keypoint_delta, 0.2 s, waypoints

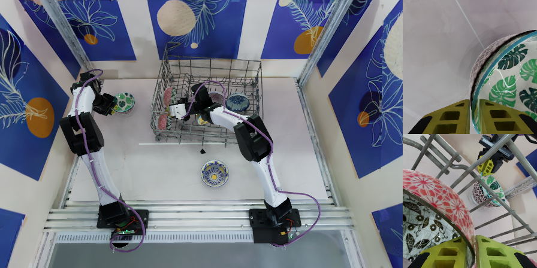R -159 816 603, -94 31 10, -15 -68 72, 5. L -443 882 662, 16 94 31, 49 -34 80, 5. Camera 960, -1 86 51, 100 1 0

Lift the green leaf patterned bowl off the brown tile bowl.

R497505499498496507500504500 L499498499496502494500498502
